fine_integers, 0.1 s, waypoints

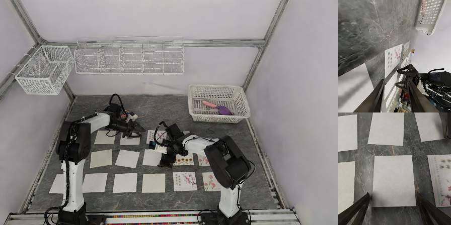R 294 -29 18, 5 56 -83, 100 -10 -1, 91. L 423 81 51, -5 -87 -49, 5 -49 87, 46. Camera -109 -56 883, 63 -2 -78, -2 -100 1
29417,-2894,1842,-19800,-17912,-6052,9107,42287,8116,5103,20792,243,-870,4556

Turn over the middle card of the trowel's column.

29431,-2931,1966,-19658,-17887,-6038,9180,42786,7931,7566,20431,-130,-365,4636
